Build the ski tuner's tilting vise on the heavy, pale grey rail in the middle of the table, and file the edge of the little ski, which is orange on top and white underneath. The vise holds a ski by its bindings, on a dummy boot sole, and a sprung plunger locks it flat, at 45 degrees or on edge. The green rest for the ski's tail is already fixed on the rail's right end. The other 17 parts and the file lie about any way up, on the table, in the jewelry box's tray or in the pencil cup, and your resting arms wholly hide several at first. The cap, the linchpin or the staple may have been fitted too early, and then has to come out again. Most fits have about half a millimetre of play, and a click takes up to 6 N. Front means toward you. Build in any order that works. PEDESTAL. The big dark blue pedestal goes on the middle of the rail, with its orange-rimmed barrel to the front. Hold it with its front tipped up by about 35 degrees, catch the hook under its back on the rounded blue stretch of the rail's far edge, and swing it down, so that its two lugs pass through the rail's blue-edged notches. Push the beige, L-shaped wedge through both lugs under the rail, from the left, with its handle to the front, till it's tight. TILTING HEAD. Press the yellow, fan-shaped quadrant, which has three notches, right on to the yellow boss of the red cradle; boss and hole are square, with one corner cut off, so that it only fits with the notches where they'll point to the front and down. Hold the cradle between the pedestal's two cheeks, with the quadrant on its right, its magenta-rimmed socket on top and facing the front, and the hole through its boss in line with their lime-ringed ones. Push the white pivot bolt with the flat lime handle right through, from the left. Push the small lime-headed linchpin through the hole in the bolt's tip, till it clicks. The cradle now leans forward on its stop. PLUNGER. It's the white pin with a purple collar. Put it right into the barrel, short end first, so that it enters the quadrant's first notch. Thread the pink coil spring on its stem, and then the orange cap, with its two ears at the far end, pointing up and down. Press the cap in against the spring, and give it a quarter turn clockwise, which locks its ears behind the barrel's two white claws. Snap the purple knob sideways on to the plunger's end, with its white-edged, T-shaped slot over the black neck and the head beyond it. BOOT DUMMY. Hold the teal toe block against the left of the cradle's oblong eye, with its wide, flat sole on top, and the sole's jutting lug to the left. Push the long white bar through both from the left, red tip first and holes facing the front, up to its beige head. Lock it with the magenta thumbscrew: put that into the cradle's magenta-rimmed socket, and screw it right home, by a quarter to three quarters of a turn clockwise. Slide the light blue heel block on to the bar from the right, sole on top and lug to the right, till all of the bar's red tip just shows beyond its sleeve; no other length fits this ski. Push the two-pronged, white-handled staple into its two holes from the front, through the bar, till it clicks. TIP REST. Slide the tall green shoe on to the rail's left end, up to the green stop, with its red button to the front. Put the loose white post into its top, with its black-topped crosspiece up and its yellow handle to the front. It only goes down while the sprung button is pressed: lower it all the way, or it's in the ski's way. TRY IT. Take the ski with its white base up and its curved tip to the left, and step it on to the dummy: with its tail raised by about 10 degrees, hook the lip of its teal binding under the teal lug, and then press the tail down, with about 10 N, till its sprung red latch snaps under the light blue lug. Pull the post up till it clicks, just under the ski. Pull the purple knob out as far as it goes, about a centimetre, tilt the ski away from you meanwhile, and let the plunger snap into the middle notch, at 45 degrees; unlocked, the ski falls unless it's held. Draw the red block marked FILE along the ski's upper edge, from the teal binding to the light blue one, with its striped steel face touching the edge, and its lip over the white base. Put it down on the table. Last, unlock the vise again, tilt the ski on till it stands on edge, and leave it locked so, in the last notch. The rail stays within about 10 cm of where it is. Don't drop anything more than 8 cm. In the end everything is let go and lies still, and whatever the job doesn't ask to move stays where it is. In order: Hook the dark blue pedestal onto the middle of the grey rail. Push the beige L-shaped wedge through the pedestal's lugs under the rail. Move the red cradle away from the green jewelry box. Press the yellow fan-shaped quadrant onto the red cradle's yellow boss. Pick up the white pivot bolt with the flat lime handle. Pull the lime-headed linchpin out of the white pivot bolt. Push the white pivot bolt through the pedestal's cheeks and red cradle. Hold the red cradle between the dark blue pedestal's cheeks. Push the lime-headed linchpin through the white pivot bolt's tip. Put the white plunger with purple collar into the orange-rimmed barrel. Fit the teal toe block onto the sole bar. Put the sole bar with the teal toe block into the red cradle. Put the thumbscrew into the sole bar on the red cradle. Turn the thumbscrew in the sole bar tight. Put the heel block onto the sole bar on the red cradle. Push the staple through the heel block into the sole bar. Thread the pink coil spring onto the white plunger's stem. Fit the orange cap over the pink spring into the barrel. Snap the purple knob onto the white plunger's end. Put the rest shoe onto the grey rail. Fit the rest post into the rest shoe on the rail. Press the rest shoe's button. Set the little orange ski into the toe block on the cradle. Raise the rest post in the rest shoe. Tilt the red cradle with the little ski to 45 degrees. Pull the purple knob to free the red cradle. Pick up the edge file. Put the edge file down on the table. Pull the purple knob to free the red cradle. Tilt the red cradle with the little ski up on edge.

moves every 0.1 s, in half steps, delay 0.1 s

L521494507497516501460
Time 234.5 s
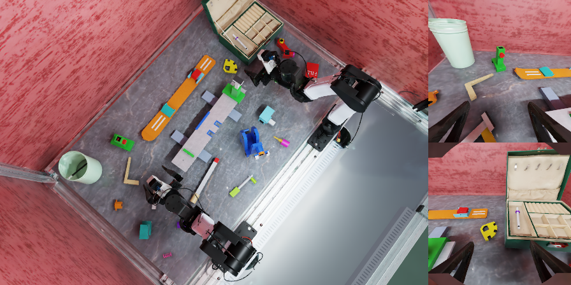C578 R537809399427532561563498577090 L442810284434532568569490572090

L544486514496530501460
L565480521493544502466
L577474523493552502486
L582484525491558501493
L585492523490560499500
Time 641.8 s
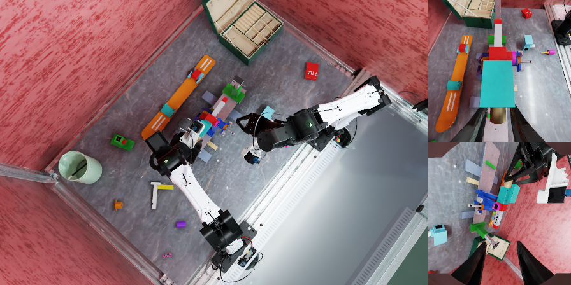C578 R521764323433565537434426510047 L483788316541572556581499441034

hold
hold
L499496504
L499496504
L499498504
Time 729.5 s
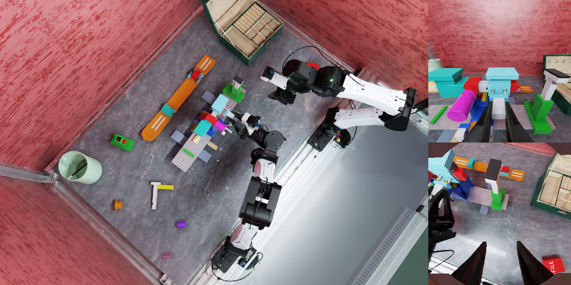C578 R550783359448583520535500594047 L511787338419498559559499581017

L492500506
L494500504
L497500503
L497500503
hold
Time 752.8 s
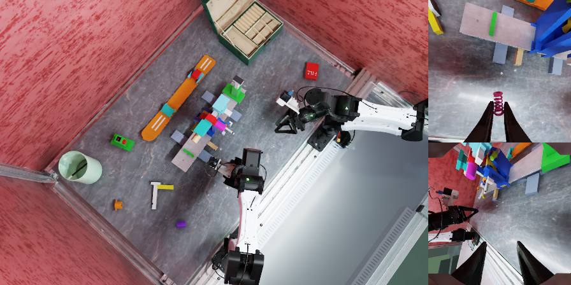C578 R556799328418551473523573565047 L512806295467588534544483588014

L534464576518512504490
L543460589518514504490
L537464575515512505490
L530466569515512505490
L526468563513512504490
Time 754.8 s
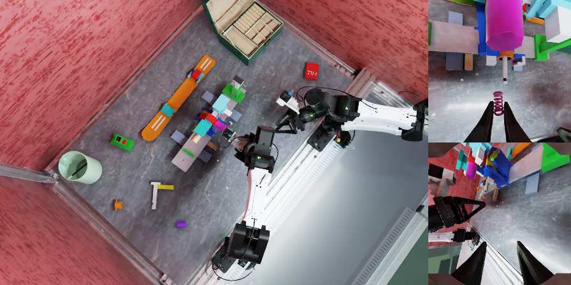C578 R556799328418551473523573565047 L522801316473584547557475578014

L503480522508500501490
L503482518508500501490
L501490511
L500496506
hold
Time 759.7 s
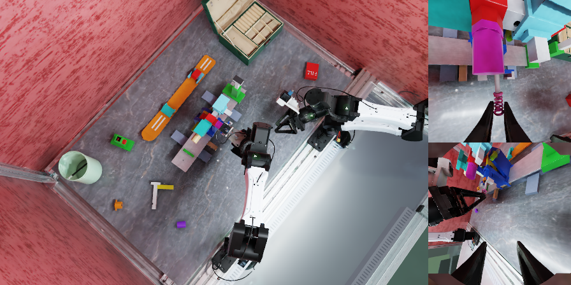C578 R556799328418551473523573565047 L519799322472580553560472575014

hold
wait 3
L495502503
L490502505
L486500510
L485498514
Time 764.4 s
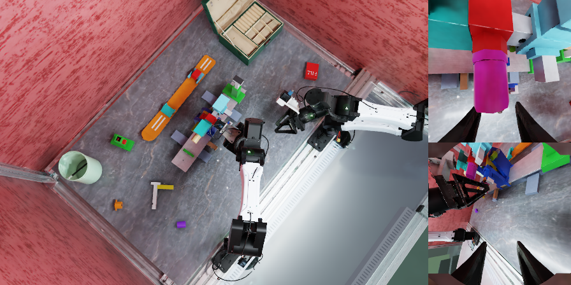C578 R556799328418551473523573565047 L515798322472581551561474575051

L464440421501484509500
L449460418499482510500
L440476420498480514500
L429484414498478514500
L442482437500482513500
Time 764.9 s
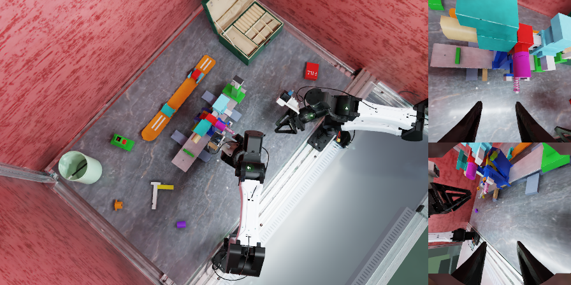C578 R556799328418551473523573565047 L508792308465580548556477580051

L441482443500482513500
L437486442501482515500
L424492429499480516500
L442486446500484515500
L440482451501486515500
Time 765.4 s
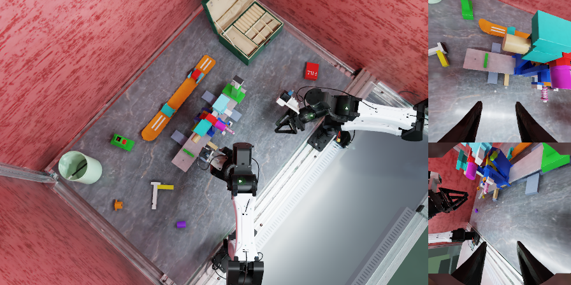C578 R556799328418551473523573565047 L497792297455578543548480586051

L436490450501486517500
L422496437498482518500
L441488456503486516500
L441484462505488516500
L434490462505488518500
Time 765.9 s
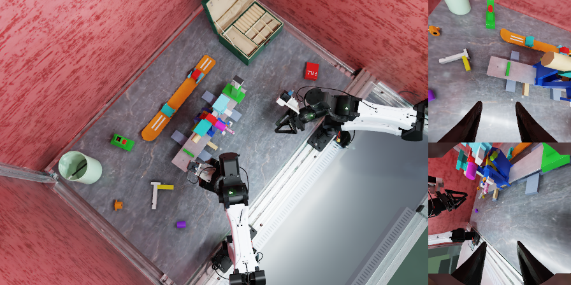C578 R556799328418551473523573565047 L487794288447577536541486590051

L421494451502484520500
L440488466503488518500
L440488470505488518500
L434490470505488518500
L419496459504484520500
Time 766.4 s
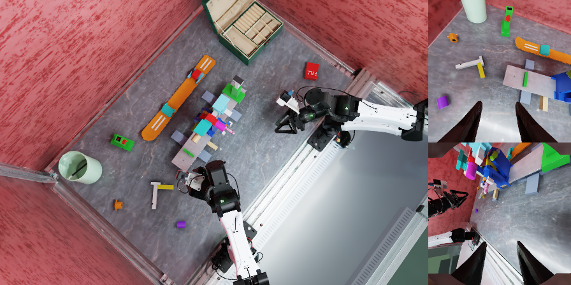C578 R556799328418551473523573565047 L474797279439574529533490594051

L438488471505488518500
L440490478507490519500
L431490478506490521500
L418498467506486521500
L437490480507490519500
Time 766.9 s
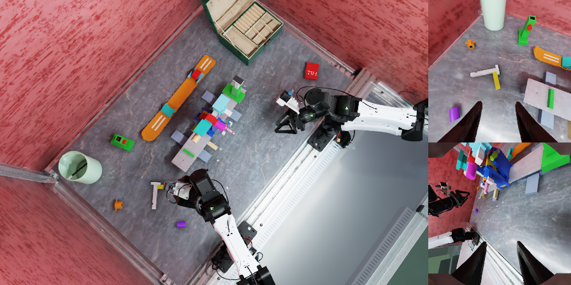C578 R556799328418551473523573565047 L461802270431570520522495597051

L439490489507494519500
L430498488505492518500
L417508477505488518500
L437500488505492516500
L437496494507494519500
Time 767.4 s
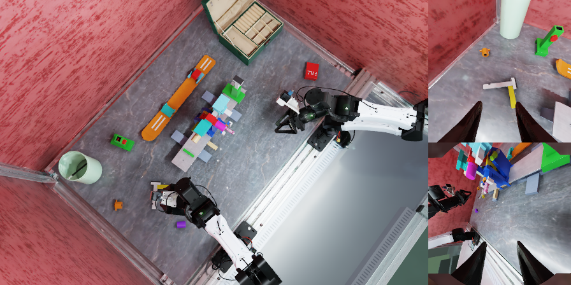C578 R556799328418551473523573565047 L449807263426566511513498599051

L428494496508494521500
L414506485506488521500
L432500491505492518500
L431496499506494521500
L424496501507492523500
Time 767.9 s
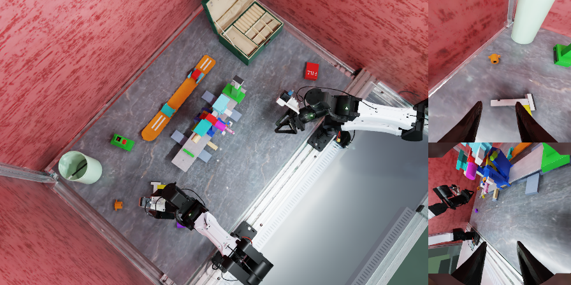C578 R556799328418551473523573565047 L438812259422562506507500600051

L416506494506490521500
L430500496507492519500
L436488504508494521500
L439478514509496524500
L441482513508494521500
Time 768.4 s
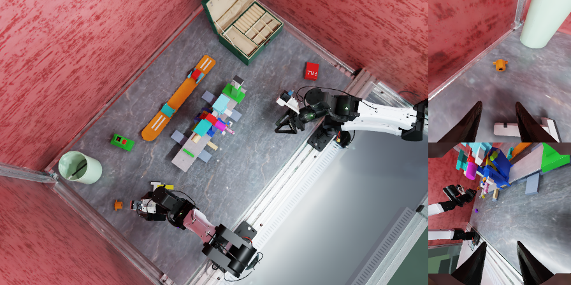C578 R556799328418551473523572565047 L428820257419559500502502600051

L444480511508494520500
L448472511508494520500
L451468507508494520500
L458470507507494519500
L459474504505494516500
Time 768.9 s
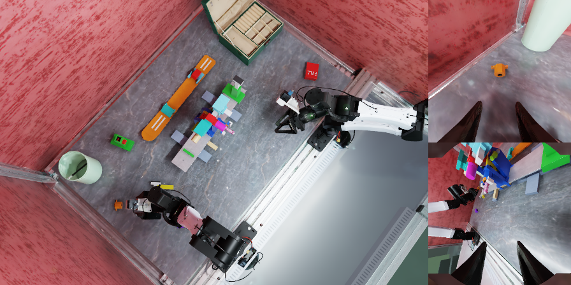C578 R556799328418551473523572565047 L423823257418557500500501600051

L461476504505494516500
L461476502505494516500
L465472503504494514500
L469468505504494514500
L472464503504496514500
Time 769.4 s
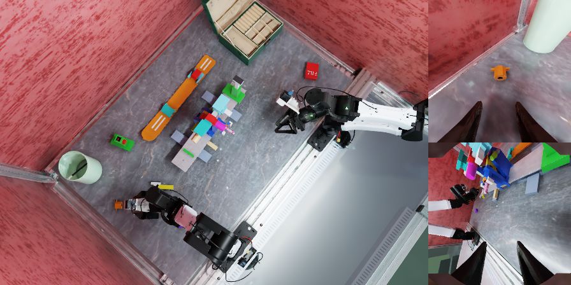C578 R556799328418551473523572565047 L421825258417555499499501600051

L476468503505496512500
L479472501505496512500
L480472502503496509500
L483476501503496509500
L487482500502498507500
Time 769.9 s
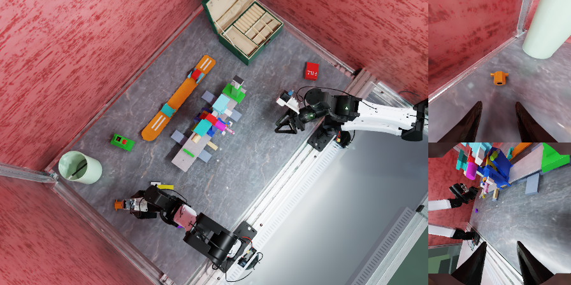C578 R556799328418551473523572565047 L418822258415552498497499600051

L494492500
hold
hold
hold
hold
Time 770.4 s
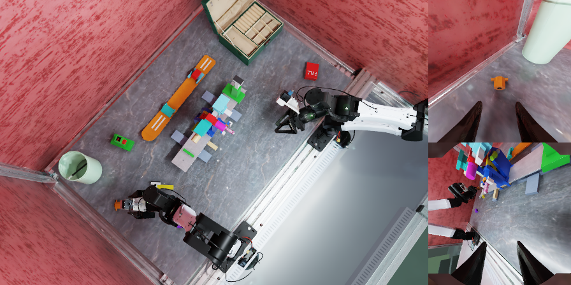C578 R556799328418551473523572565047 L417821258414550498497499600051

L482514503
L468524502
L460530502
L467526504
L472516508
L477512512502506501500
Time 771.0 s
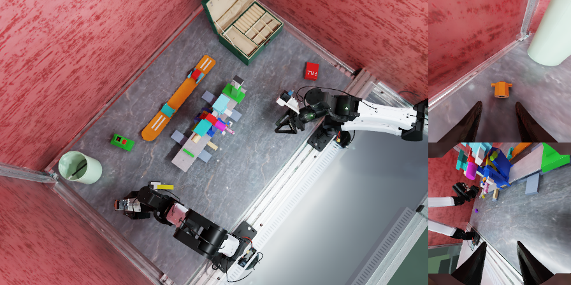C578 R556799328418551473523573565047 L411826257414550495495500600051

L480512508
L489512509
L491512508
L491512508
L487514506
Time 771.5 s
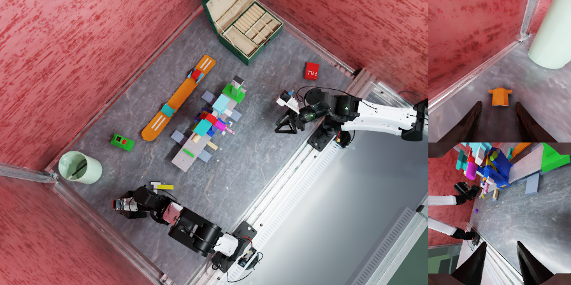C578 R556799328418551473523573565047 L408827257413550496495501600051

L488516505
L492514506
L498508508
L499504508
L502504507
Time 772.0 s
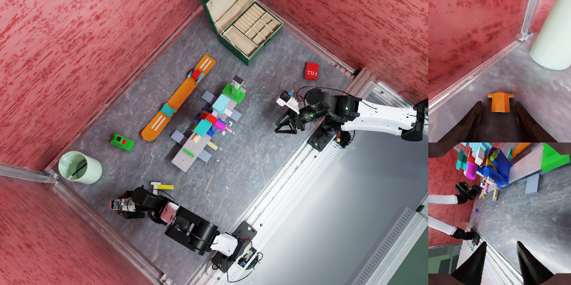C578 R556799328418551473523573565047 L406828257413550496495501600051

L502504507
L502504507
L503506505
L501504503
L502504501
L502504501
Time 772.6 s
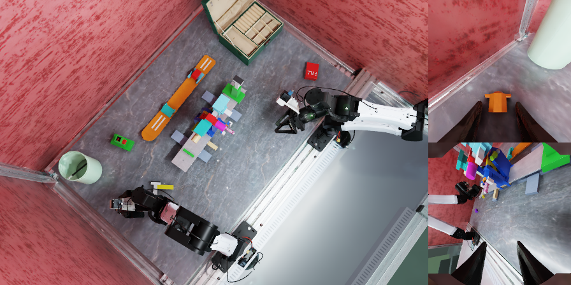C578 R556799328418551473523573565047 L406829258414550498497499600051

L503504499
hold
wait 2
L501502498500500500460
L501502498500500500460
L501502498500500500467
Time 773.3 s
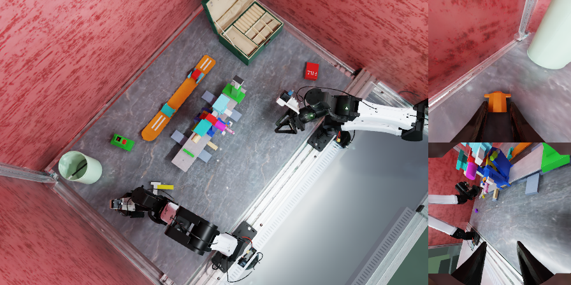C578 R556799328418551473523572565047 L406829258414550498497499600025

L503502499500500500475
L503502499500500500475
L503502499500500500475
hold
hold
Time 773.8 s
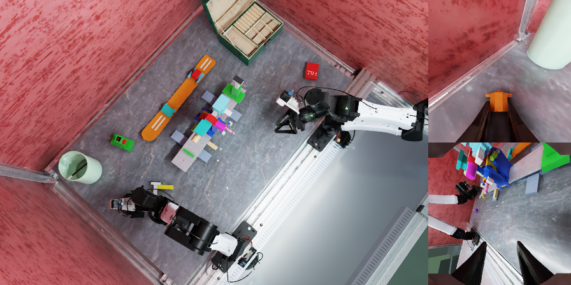C578 R556799328418551473523572565047 L406829258413550498497499600025

hold
hold
L503470499
L505438497
L531408502508504502490
L554384509517508507490
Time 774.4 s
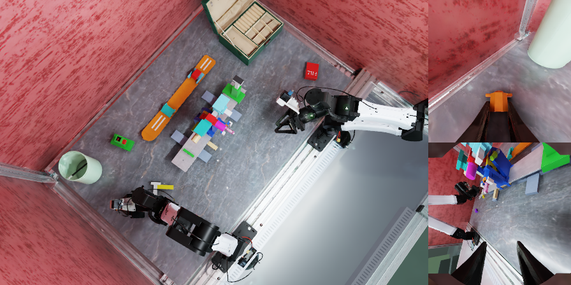C578 R556799328418551473523572565047 L407824258414551499498499600025

L570398523524510510490
L577428535527512507490
L578454546528512505490
L560470534523508501490
L557464537524508504490
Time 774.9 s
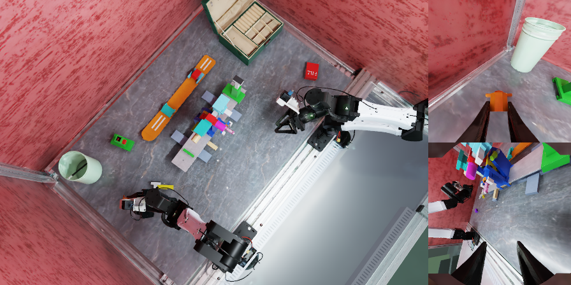C578 R556799328418551473523572565047 L421810263411544511506486599025

L558458542528508505490
L572456551532510506490
L555458539527506507490
L553460536528504505490
L558460536530504505490
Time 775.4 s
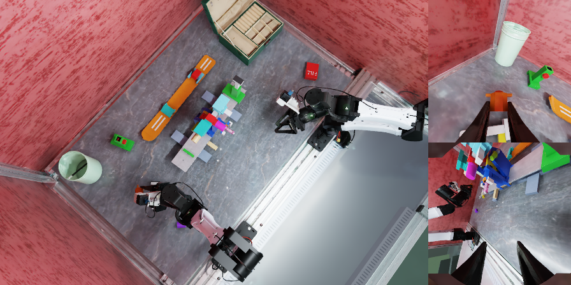C578 R556799328418551473523572565047 L432806271412541524514472595025

L569458541534506505490
L555460532530504505490
L553458530532502504490
L557458531533502502490
L572458538537504502490
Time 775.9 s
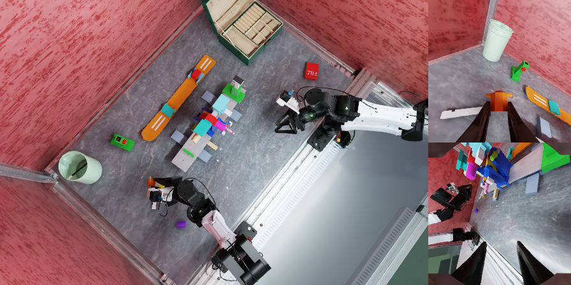C578 R556799328418551473523572565047 L445803279414536537521458589025

L554460528531502502490
L553466524532500500490
L559466525532502498490
L572464532537504497490
L556466522532502498490
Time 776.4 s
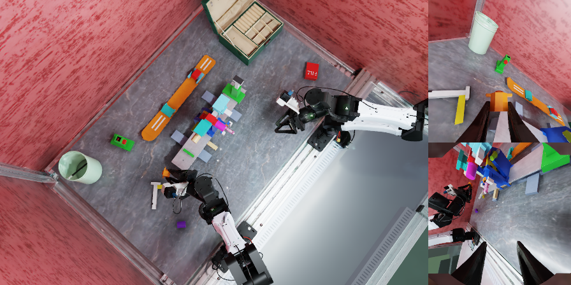C578 R556799328418551473523572565047 L460799288418530549527445579025

L553468519533500496490
L559470519535502495490
L574466526538506493490
L553468517533502496490
L549466516534502492490
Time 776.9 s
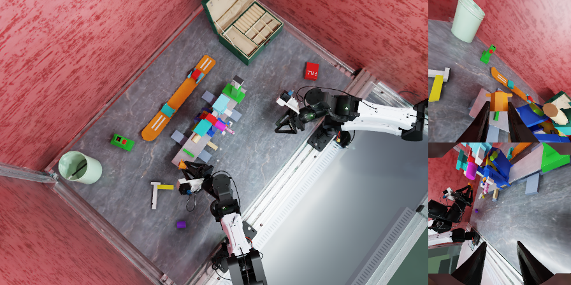C578 R556799328418551473523572565047 L474797294424525560531432567025

L558470517535502490490
L572472523537506489490
L579474523538508485490
L575478522539508483490
L570480518537506483490
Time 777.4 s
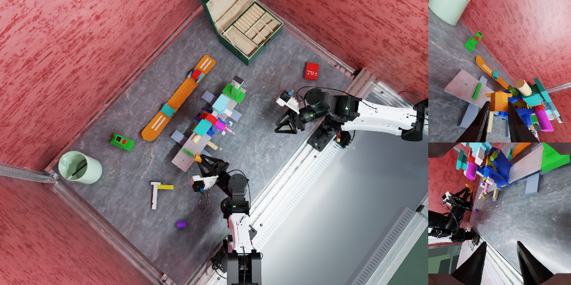C578 R556799328418551473523572565047 L489794300431518571531419550025

L570482518536508480490
L574482520537508476490
L564482516535508478490
L566486517535510476490
L569486520538512472490
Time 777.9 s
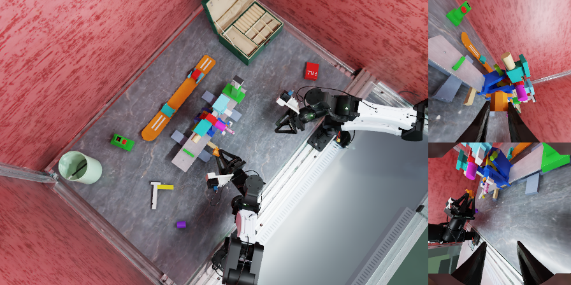C578 R556799328418551473523572565047 L504794305441512580526409533026

L562486518533510475490
L563488520535512471490
L562486524537512470490
L556486522532512472490
L543486531531510474490
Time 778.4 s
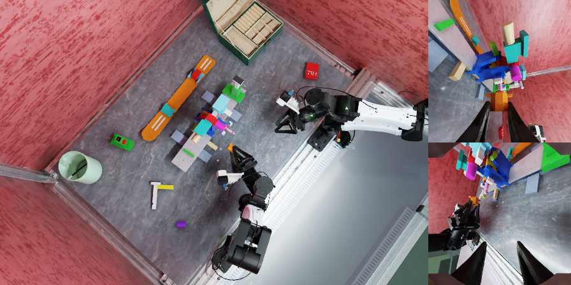C578 R556799328418551473523572565047 L517799309451509587516403519026

L531478535532508472490
L529484539529510476490
L527484534524512478490
L522478524520510483490
L520480523518508485490
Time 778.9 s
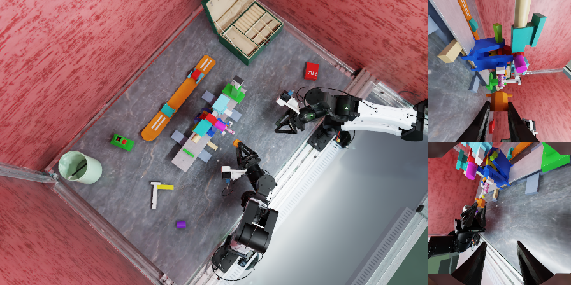C578 R556799328418551473523572565047 L521800313455504589506400507026

L516486522514506488490
L515494526512506489490
L512492521509506492490
L507488519509506492490
L504488520509504492490
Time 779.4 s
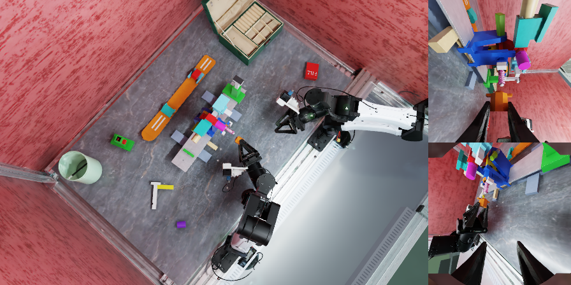C578 R556799328418551473523572565047 L522800316458502591503400503026

L503490522509504492490
L507492519508504494490
L508488515508504494490
L507486511506504496490
L507486511506504496490
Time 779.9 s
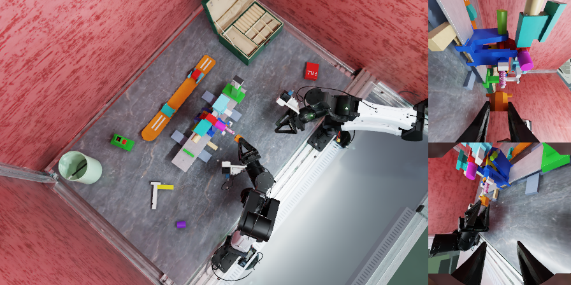C578 R556799328418551473523572565047 L522801318458501591501400502026

L507486511506502496490
L506486508506502496490
L506488508505502497490
L503494503
L504494501
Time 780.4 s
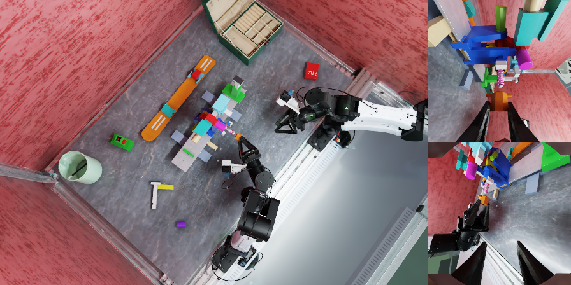C578 R556799328418551473523572565047 L522800319459500591500400500026

L502496501
L500496500
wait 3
L495500503
L491502503497502501490
L488504505
L493504502
L498504499
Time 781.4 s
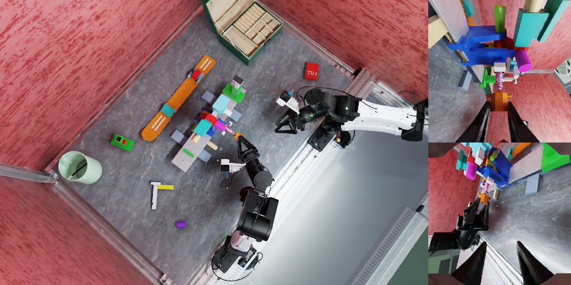C578 R556799328418551473523572565047 L521799319460499591500400499026

L501504498
L499504497
L499504497
L499504497
L497504497
L497504497
